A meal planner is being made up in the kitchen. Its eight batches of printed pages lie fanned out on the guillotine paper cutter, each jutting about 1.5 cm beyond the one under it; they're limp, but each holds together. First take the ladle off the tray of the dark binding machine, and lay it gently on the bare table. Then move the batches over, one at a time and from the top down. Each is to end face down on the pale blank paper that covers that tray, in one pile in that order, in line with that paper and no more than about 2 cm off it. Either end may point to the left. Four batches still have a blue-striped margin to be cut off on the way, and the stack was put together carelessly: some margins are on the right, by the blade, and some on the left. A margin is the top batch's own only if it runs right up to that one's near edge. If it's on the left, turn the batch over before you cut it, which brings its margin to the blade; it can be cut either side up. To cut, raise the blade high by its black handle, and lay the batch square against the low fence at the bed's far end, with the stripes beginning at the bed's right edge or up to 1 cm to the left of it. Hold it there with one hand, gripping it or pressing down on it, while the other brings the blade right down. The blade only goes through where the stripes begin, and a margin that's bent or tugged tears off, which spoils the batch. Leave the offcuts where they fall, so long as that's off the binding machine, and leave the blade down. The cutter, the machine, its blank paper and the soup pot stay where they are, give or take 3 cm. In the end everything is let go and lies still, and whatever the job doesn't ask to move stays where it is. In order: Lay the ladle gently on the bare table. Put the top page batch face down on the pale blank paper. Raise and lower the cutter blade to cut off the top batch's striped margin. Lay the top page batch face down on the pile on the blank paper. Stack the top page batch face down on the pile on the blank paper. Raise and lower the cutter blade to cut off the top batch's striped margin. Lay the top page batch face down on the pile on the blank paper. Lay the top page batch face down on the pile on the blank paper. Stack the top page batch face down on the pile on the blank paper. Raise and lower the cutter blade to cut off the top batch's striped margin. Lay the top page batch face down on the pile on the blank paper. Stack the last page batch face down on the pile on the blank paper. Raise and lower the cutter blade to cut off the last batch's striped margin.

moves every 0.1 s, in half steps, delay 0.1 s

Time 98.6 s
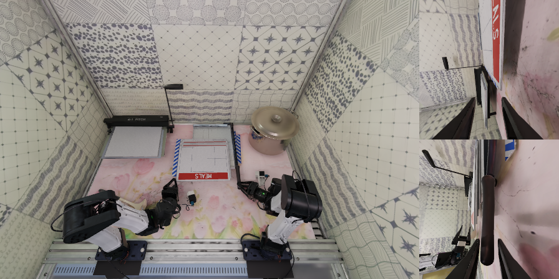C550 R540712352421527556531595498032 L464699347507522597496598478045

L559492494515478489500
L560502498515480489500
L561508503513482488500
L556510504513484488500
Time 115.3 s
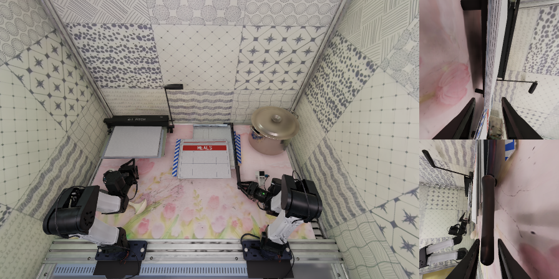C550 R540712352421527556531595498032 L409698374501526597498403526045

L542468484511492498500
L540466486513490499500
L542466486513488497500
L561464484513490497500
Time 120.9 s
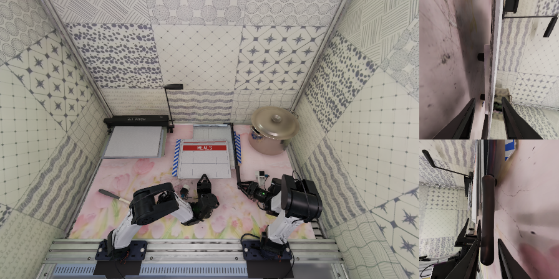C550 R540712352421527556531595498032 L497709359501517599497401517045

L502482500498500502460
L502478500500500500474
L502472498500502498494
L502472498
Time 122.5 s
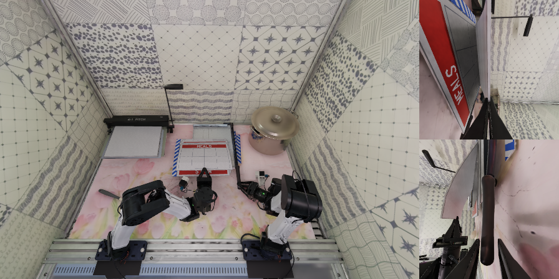C550 R540712352421527556531595498032 L497691362500507600501400507002

L505468497504504493498
L505472497504502493498
L505478497501502494498
L502490498
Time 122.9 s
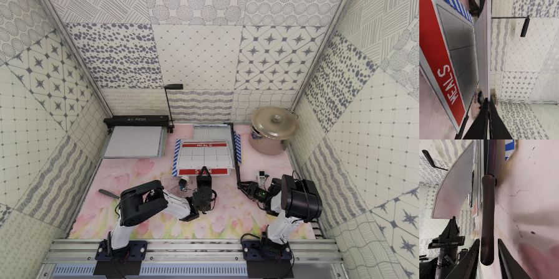C550 R540712352421527556531595498032 L497688362500505600498400505002

hold
hold
L502504500
L502504500
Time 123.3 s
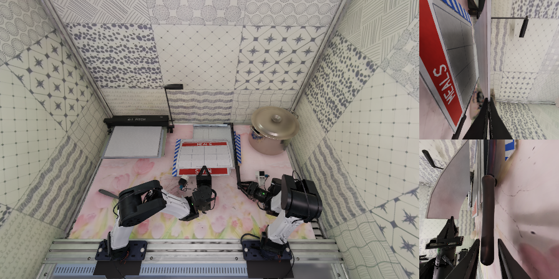C550 R540712352421527556531595498032 L497687362500505600498400505002

hold
hold
hold
hold
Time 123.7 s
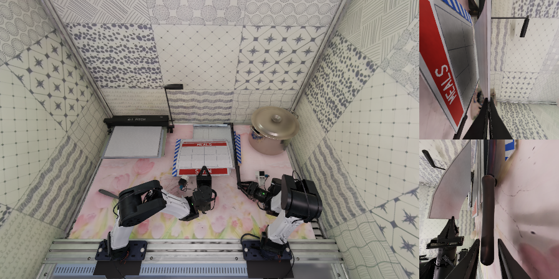C550 R540712352421527556531595498032 L496688362500505600498400505002

hold
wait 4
L496490509501502516498
L490480518501502533498
L485468523500502547498
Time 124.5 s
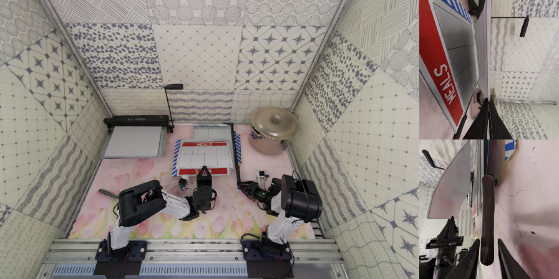C550 R540712352421527556531595498032 L497687363500505600502400505002

L475462530501502555498
L471460529499502561498
L470466526499502565498
L466472524498504569498
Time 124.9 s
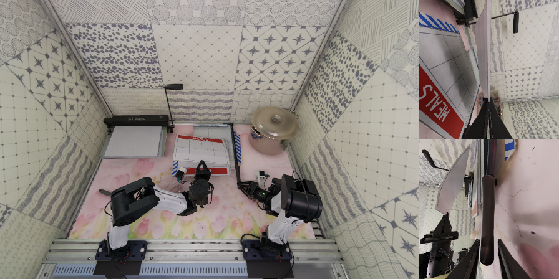C550 R540712352421527556531595498032 L493680368499504600524403504002

L463476521497504571498
L455480519495504571498
L454480517495504573498
L452482516495504573498
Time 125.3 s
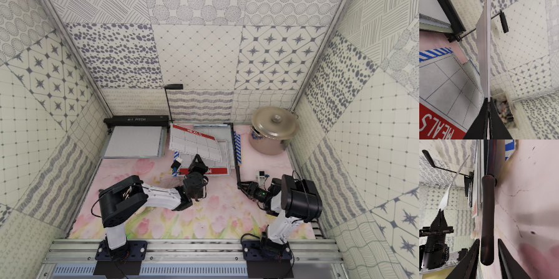C550 R540712352421527556531595498032 L486673372498504600551414504002

L450482514495504573498
L442482512495504573498
L436478511495504573498
L429476510493504570498
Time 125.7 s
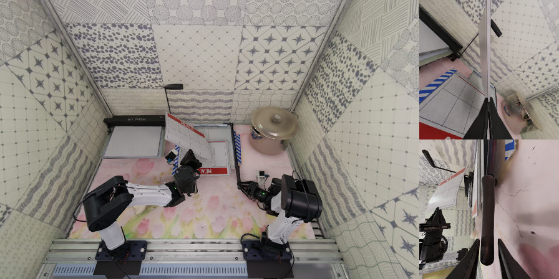C550 R540712352421527556531595498032 L477667374497504600573432505002

L427474509494504568498
L446488505495506554498
L446494505493506554498
L442498504492506556498
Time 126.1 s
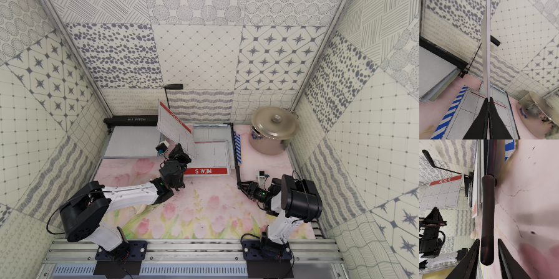C550 R540712352421527556531595498032 L466660376495503600587451505002

L444498505492506549498
L438492505494506550498
L436494505493506554498
L446506505494506550498
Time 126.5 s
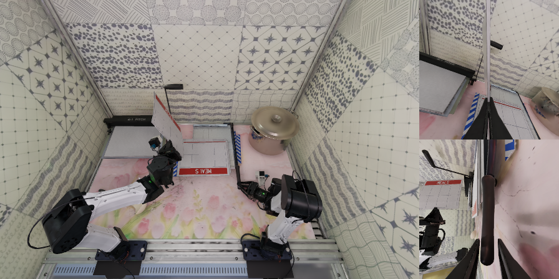C550 R540712352421527556531595498032 L454655378495503600595470506002

L442508504493506552498
L439510508492508556498
L452514504493508545498
L450512506494508548498
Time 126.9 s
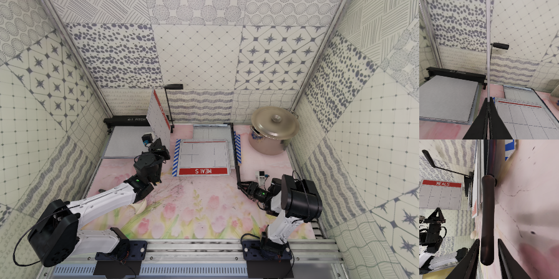C550 R540712352421527556531595498032 L442653379493504600599491508002

L449518508493510554498
L432524512492508560498
L424522513493508562498
L456518507494510546498
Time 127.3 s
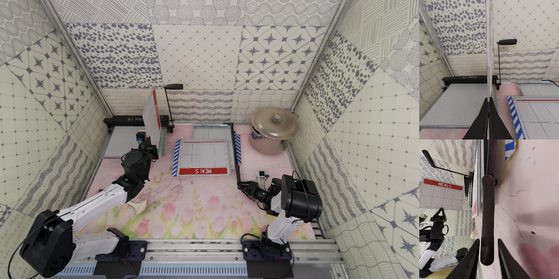C550 R540712352421527556531595498032 L430654381492505600599515508002

L460518508494512548498
L451518510496512550498
L460516506497510542498
L456516507497508544498
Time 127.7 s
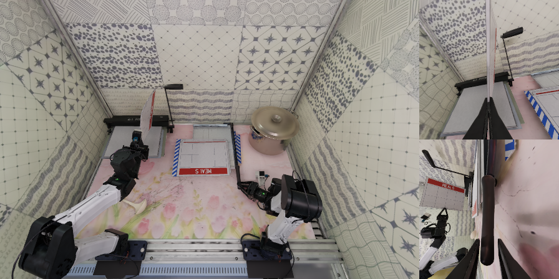C550 R540712352421527556531595498032 L419656383491507599593535506002

L457512509496510548498
L447514511497510554498
L442518514496510558498
L458522516495512562498
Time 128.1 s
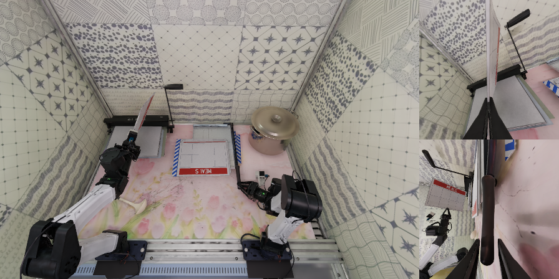C550 R540712352421527556531595498032 L410656384491507599583555504002

L470526518495512562498
L480524518495512562498
L484518519499510563498
L484518517501510564498
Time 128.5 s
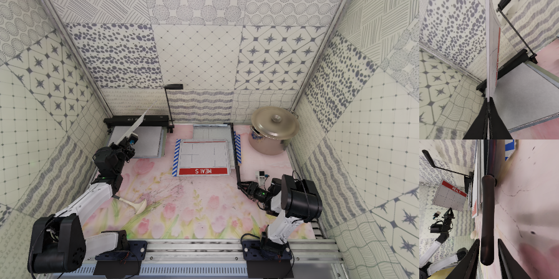C550 R540712352421527556531595498032 L404661386492511599564577497002

L482518519501508564498
L482520517501508564498
L484524517501508564498
L485532515501508564498
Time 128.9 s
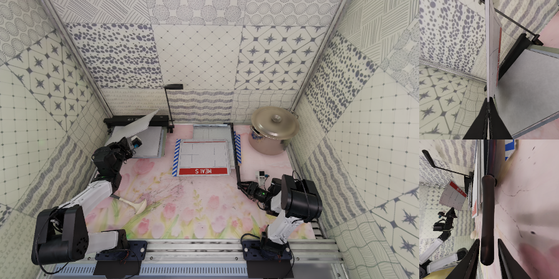C550 R540712352421527556531595498032 L401664389493511599539592493002

L485538515499506563498
L485556513499506561498
L485568513498506559498
L489580504499506545498
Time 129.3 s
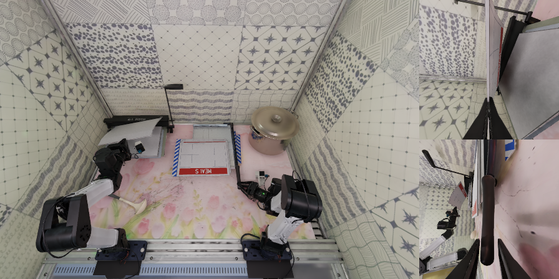C550 R540712352421527556531595498032 L398673391493513599512598488002

L495578495502504531498
L499560494504502519498
L500550492504502511498
L500532492507502508498
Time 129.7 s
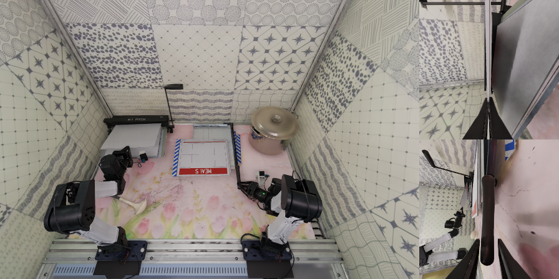C550 R540712352421527556531595498032 L398686391493516598501599484002

L500534490505500503498
L501536488502500502498
L500532490
L500526492500500502498
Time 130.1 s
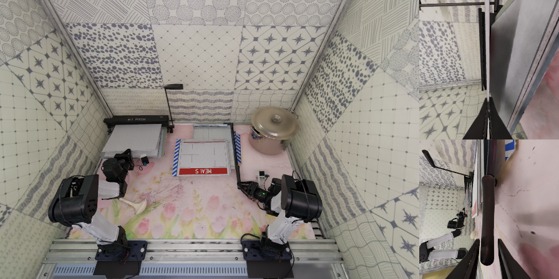C550 R540712352421527556531595498032 L398690390493516598500599484002

L500528492
L500530490496500501498
L500534490
L500534490494500501498
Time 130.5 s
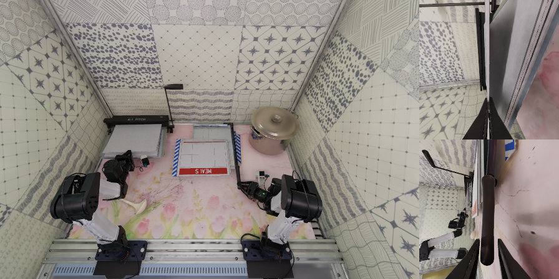C550 R540712352421527556531595498032 L398692390493517598500599483002

L500532490
L500528490
L498524491
L500524492
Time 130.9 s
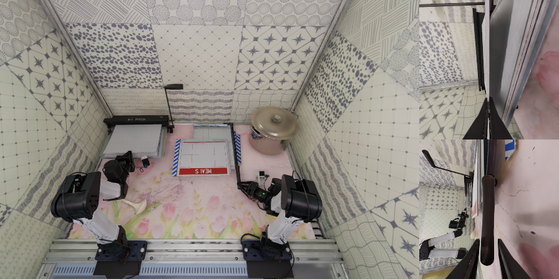C550 R540712352421527556531595498032 L398693389493518598499598482002

L500522492
L500522492
L500518492
L499510494
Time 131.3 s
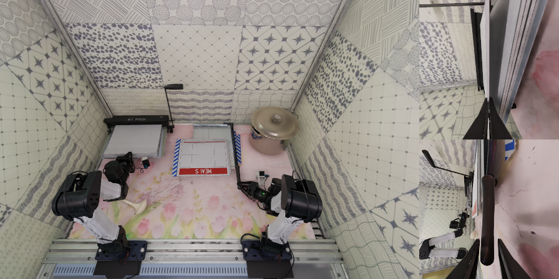C550 R540712352421527556531595498032 L398695389493518598499598482002

L499508496
L498506498
L498506498
L498506500
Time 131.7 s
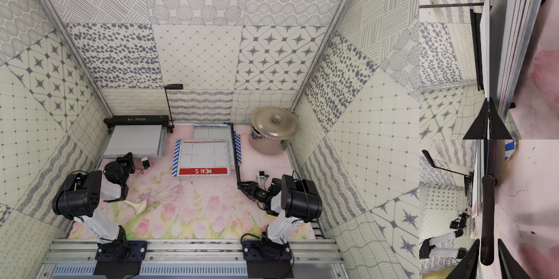C550 R540712352421527556531595498032 L398696388493518598499598482002

L498506500
L498506500
L500506500
L500506500
L500506500
L500506500
L500504500
L500504500
L500504500
L500504500
L500504500
L500504500
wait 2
L500502500498500498514
L500502500498500498509
L501496496500500500506
L501492494
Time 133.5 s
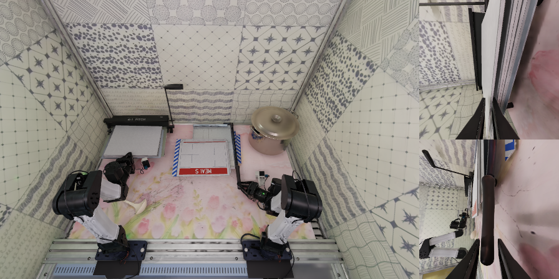C550 R540712352421527556531595498032 L398696388493519598500598481011

L503490478
L504490460
L521486439502502500535
L537480430502504498535
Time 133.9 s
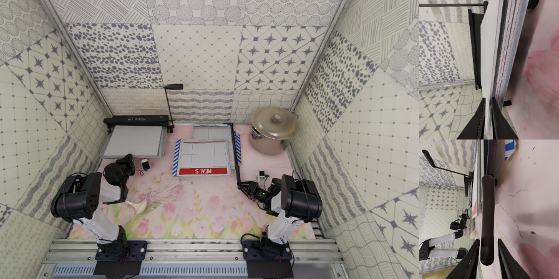C550 R540712352421527556531595498032 L399699383493523597501597477027

L540462445508504500519
L557452463514506501500
L569460474513504499500
L581474474509504498500
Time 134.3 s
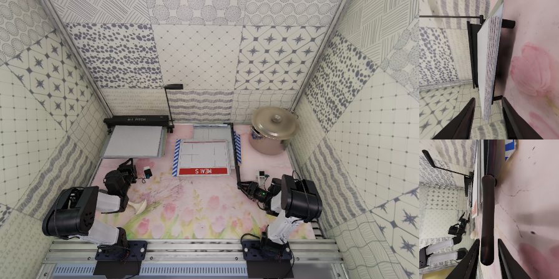C550 R540712352421527556531595498032 L407698374496525597502597475045

L555472483511500498500
L548468486513496497500
L554468485513494497500
L575466483513498497500
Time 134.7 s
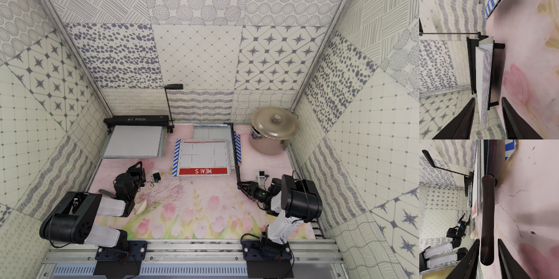C550 R540712352421527556531595498032 L419699371499528596502596472045

L554464487513496497500
L546464487515492497500
L550462484515490497500
L570460480515494495500
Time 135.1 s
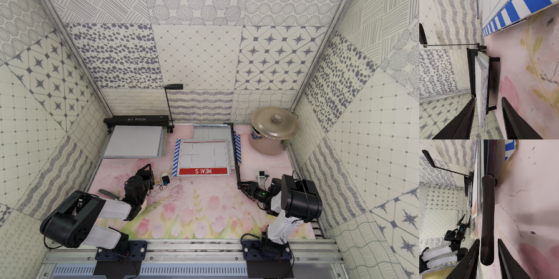C550 R540712352421527556531595498032 L430700367501528596501596472045

L550462488515492495500
L547460491515490495500
L555462491515490495500
L575462485514492493500
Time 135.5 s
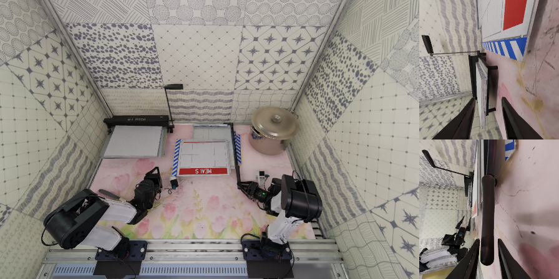C550 R540712352421527556531595498032 L441699363501528596500596472045

L555464491514492493500
L550466488514490493500
L555472483514490493500
L574474477514492493500
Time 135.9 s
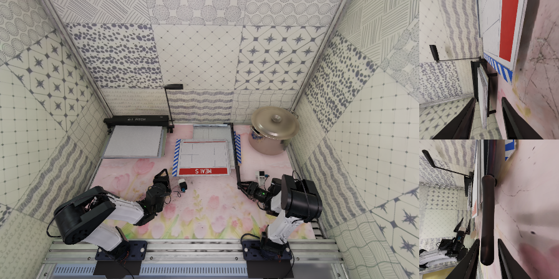C550 R540712352421527556531595498032 L451699360501526596498596474045

L558470486514492491500
L554476487513490488500
L556484485513490488500
L574492481510492490500
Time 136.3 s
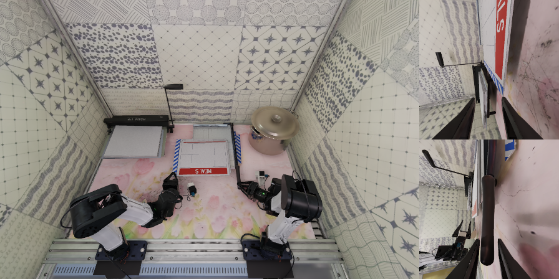C550 R540712352421527556531595498032 L462700356500524597498597476045

L558486486510494490500
L554492495511494488500
L557504500509492488500
L574518499508494489500
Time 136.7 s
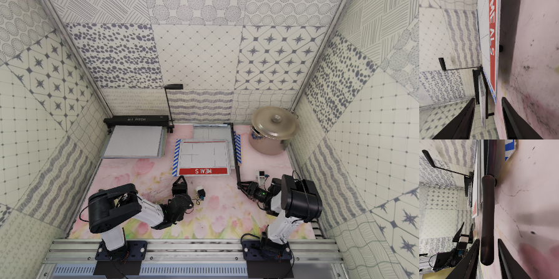C550 R540712352421527556531595498032 L471704354499523597497597477045

L562502499509498488500
L559500500511496488500
L565500503511496488500
L575504503511496486500
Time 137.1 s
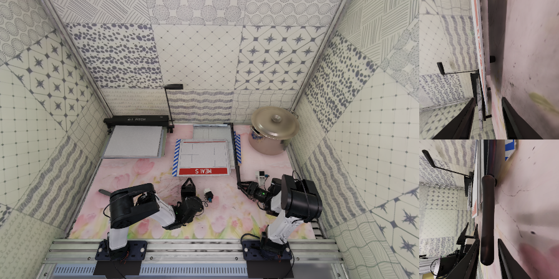C550 R540712352421527556531595498032 L481710354498522598497597478045

L576496510511498486500
L564490516511498488500
L554484517510498490500
L540480523508498491500
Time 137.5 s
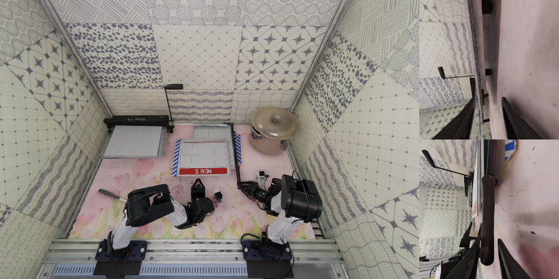C550 R540712352421527556531595498032 L491713356499520598499598480045

L530478525508498491500
L523478527506500493500
L516480520505500495500
L512480521505502495500
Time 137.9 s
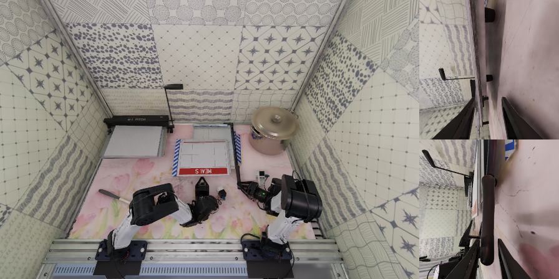C550 R540712352421527556531595498032 L494712358498519598501598481045

L514480521503502495500
L515480524503504495500
L515478526503504495500
L515478524503504495500
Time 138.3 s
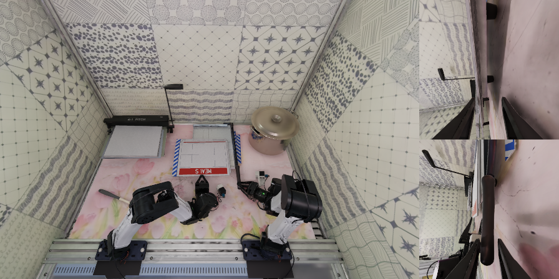C550 R540712352421527556531595498032 L494712361497519598501598481045

L517480518503504495500
L518480512505504495500
L515482507505504495500
L513482507505504497500
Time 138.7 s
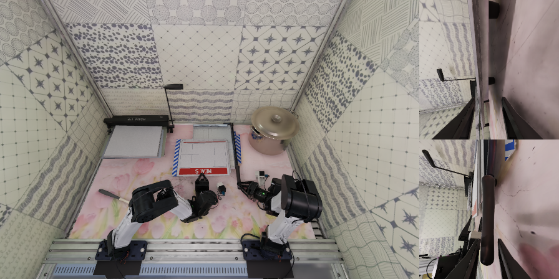C550 R540712352421527556531595498032 L494712362497520598500598480045

L515480507505502495500
L513480507506502493500
L513480507506502493500
L507486504503502495500
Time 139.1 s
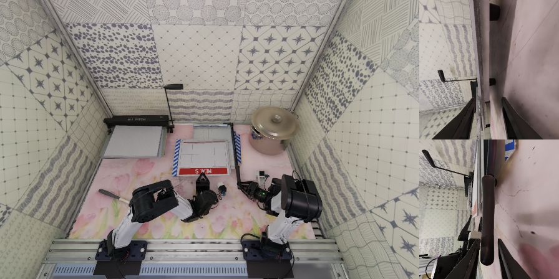C550 R540712352421527556531595498032 L495711363498519598501598481045

L505492503
L502496500
hold
hold
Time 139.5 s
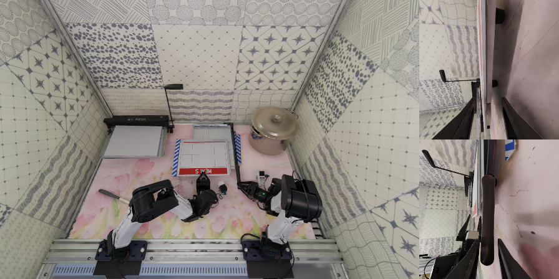C550 R540712352421527556531595498032 L496710363499518598502598482045

hold
R498498500 L502490500500500500460
R498496500 L502480500500500500460
R498496500 L502476500500500500474
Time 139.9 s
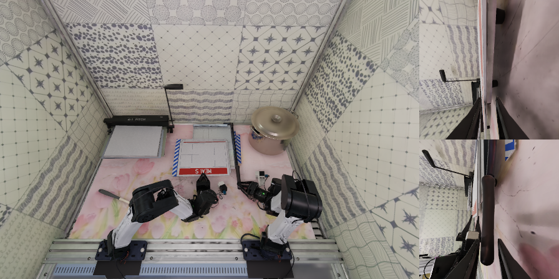C550 R540712352421527556531595498032 L496710363499518598502598482006

R500496500 L502474500500500500494
L500474500
L500476500
R500498500498502502486 L500474498
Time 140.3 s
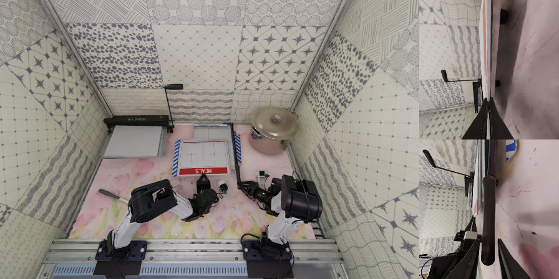C550 R540711352421526556531595499032 L496708364499517598501598483004

R500498500498502502486 L500470498
R500500500498502502492 L500448502509500498497
L501430504517500497498
L499430504517500497498
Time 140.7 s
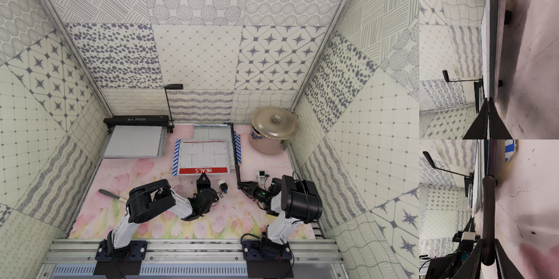C550 R540711352422527556531595498022 L497705364500515599500599485002

L497428505515498495498
R500498498500500500506 L493430505513498497498
R498498500 L491430506511498496498
R498498500 L491434506511498496498
